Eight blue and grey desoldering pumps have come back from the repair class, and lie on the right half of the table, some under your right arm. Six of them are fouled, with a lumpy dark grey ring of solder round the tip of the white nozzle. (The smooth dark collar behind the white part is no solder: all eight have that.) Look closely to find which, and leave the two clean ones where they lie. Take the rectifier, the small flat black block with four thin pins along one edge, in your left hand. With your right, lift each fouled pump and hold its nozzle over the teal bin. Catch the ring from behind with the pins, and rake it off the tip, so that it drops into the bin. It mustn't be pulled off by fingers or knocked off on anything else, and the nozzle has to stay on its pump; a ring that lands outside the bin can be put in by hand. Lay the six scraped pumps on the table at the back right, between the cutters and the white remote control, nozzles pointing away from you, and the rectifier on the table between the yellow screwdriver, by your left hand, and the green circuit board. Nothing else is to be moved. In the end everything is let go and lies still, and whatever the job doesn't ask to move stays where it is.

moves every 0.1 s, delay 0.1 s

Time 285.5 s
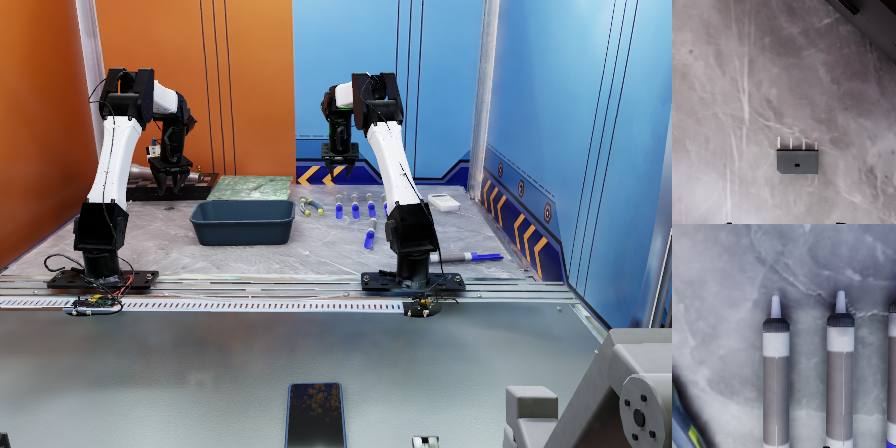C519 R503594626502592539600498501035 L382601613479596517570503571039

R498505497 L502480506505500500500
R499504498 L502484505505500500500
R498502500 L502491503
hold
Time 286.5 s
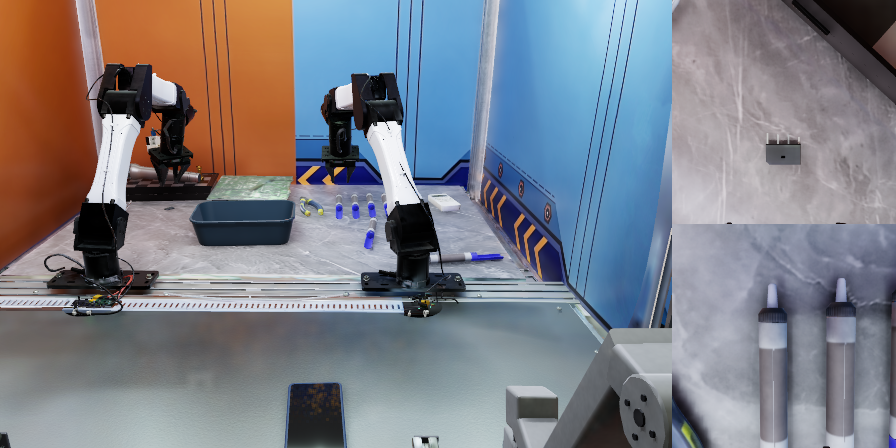C519 R503596625502593537600497500035 L383595614479595522570498572039

R499499501 L499504499
L499503500
L499502501
L499502501
L499502501
L499502501
L499502501
L499502501
hold
hold
hold
L500502500
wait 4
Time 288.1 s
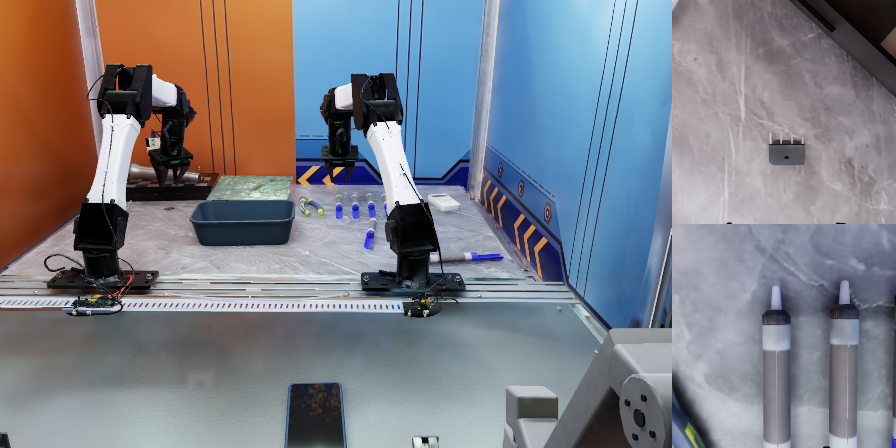C519 R502596625502593537600497500035 L383595614479595522570499572039

hold
hold
hold
hold
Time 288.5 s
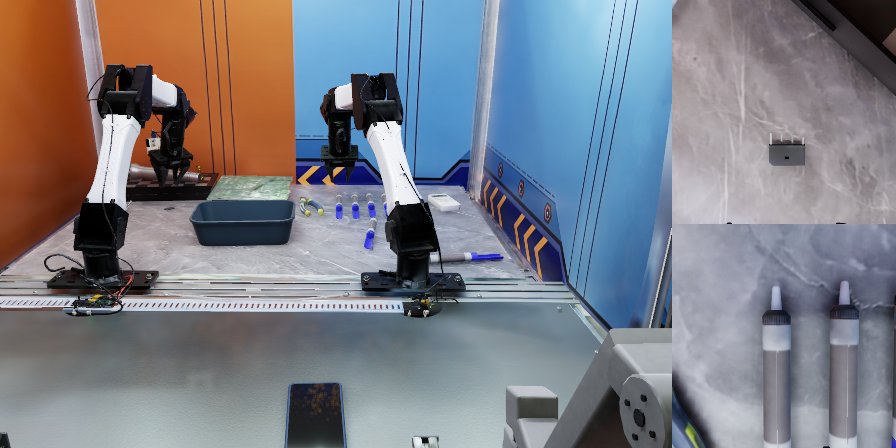C519 R502596625502593537600497500035 L383596614479595521570499572039

done
